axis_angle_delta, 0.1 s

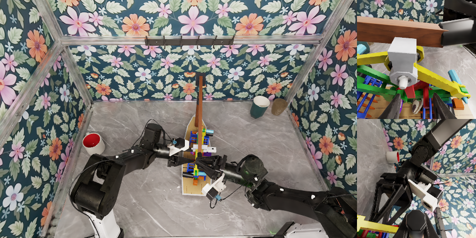R 245 -9 215, 36 93 1, 2 -1 100, 18. L 309 17 146, -3 -97 -26, -99 7 -12, 45. Camera -107 72 900, 63 -1 -78, -1 -100 0

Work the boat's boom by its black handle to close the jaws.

right position: 0.0 -0.2 -1.3; rotation: -0.01 -1.00 0.00 2.5; gripper: 0.5
left position: 0.0 0.0 -0.1; rotation: 0.96 0.26 0.05 0.1; gripper: 4.6
